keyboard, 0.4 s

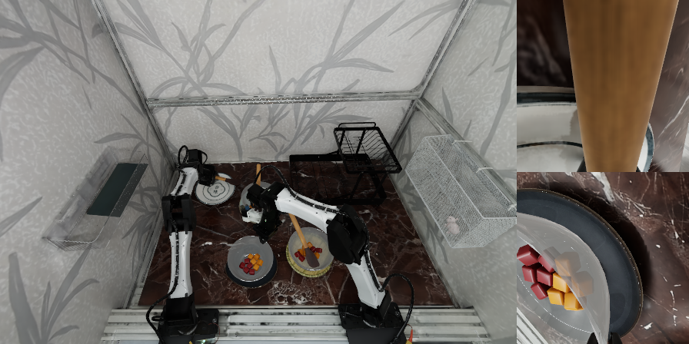R -15 813 376, -23 94 -25, 59 34 74, 6. L -252 878 753, 35 80 49, 27 -59 76, 17. Camera 904, -3 75 66, 100 4 0

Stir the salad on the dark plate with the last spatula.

R> r1 x5 L> d2 f1 x17
